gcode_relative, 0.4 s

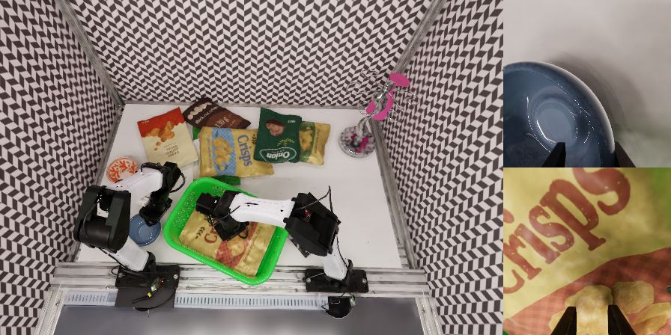R 147 37 35, 0 -1 -100, 59 -81 0, 22. L 186 320 37, -23 36 -90, 88 -32 -35, 35. Camera -140 -19 1000, 49 0 -87, 2 -100 1

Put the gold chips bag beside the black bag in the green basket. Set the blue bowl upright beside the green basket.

T1 G91 G1 X1.1 Y3.0 Z20.6 A0.0 B0.0 C0.0 S22.9
T2 G91 G1 X1.4 Y-1.7 Z14.7 A0.2 B0.0 C-0.1 S35.8
